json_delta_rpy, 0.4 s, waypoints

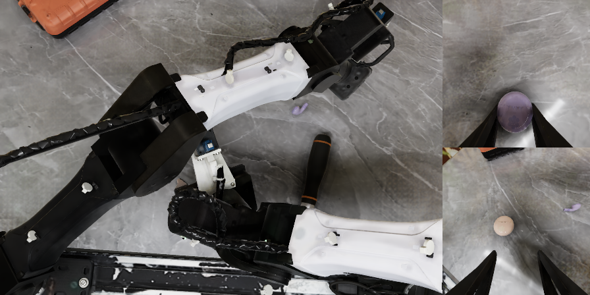R 164 45 59, 58 39 -71, 44 -89 -13, 62. L 392 -189 15, 42 -38 -82, -69 -73 -2, 49. Camera -6 5 803, 29 2 -96, 6 -100 0

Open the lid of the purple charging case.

{"right": {"rotation": {"roll": 0.0, "pitch": -0.1, "yaw": -0.1}}, "left": {"position": {"x": 1.8, "y": -4.7, "z": 18.1}, "rotation": {"roll": -1.5, "pitch": -0.9, "yaw": -0.1}, "grip": 0.07}}
